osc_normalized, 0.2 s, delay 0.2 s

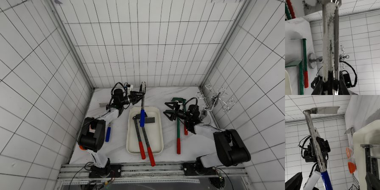R 347 -110 199, 50 86 -8, -15 -1 -99, 92. L 429 51 256, 38 -92 -5, -14 -11 98, 21. Camera -106 59 896, 64 -1 -77, -2 -100 -1

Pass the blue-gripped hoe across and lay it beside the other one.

[0.058, -0.015, 0.092, 0.005, -0.114, -0.012, -1.00, 0.070, 0.177, -0.149, 0.357, -0.003, 0.066, 1.00]
